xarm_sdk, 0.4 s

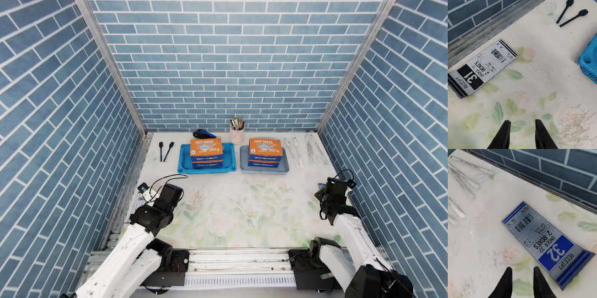R 236 -418 106, 55 -47 -69, -76 -62 -19, 22. L 194 327 147, 58 38 -72, 67 -73 16, 24. Camera -131 69 876, 64 -1 -76, -1 -100 1
right.set_servo_cartesian([236.2, -417.7, 106.4, -164.2, -44.4, -62.3])
right.set_gripper_position(210)
left.set_servo_cartesian([193.9, 326.7, 147.1, 167.7, -42.5, 51.0])
left.set_gripper_position(227)

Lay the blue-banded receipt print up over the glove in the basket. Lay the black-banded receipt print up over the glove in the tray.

right.set_servo_cartesian([194.2, -445.6, 107.1, -159.0, -42.1, -90.1])
right.set_gripper_position(254)
left.set_servo_cartesian([161.1, 399.6, 117.8, 167.6, -42.7, 73.7])
left.set_gripper_position(235)
